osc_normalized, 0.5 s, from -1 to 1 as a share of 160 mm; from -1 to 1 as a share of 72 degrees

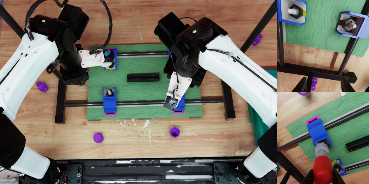R 262 -104 150, 1 0 -100, 43 90 0, 30. L 294 201 133, 0 0 -100, -97 -23 0, 49. Camera -7 3 846, 32 3 -95, -1 -100 -3

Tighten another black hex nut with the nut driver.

[-0.002, 0.000, -0.004, 0.001, 0.002, 0.001, 0.63, 0.000, 0.000, 0.000, 0.000, 0.000, 0.000, -0.06]
